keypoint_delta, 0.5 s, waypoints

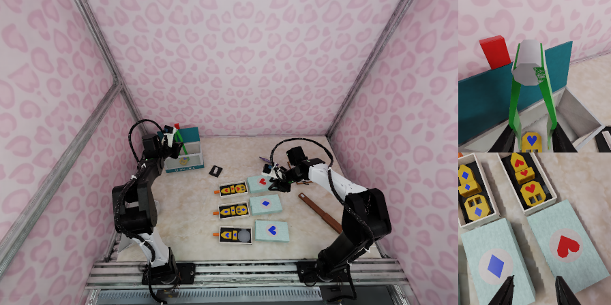R 196 786 453, -55 82 14, 25 0 97, 40. L -257 700 638, 33 40 85, 93 -1 -36, 36. Camera 893, 0 77 64, 100 0 0

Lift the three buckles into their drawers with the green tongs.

R500500500501500504499500495 L496505500494500504502499500
